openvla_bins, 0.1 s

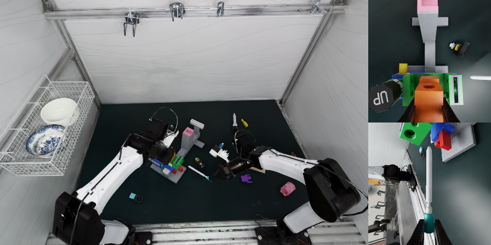R 118 232 800, -85 49 20, 34 21 92, 12. L -68 129 805, 27 24 93, 83 43 -35, 30. Camera 875, -1 -64 -77

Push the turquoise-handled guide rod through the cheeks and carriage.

126 127 129 126 128 128 0 128 128 128 128 128 128 47
